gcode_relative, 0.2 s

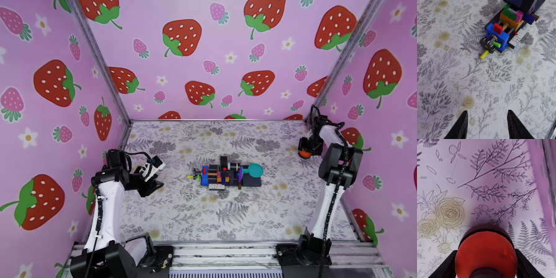R 478 -466 42, 18 -8 -98, -36 -93 1, 62. L 240 269 183, 41 -53 -74, -79 -61 0, 44. Camera -123 66 883, 64 0 -77, -1 -100 0

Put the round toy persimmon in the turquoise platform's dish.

T1 G91 G1 X-1.6 Y21.2 Z23.5 A-0.2 B-0.2 C0.3 S21.2
T2 G91 G1 X0.0 Y0.0 Z0.0 A0.0 B0.0 C0.0 S44.6
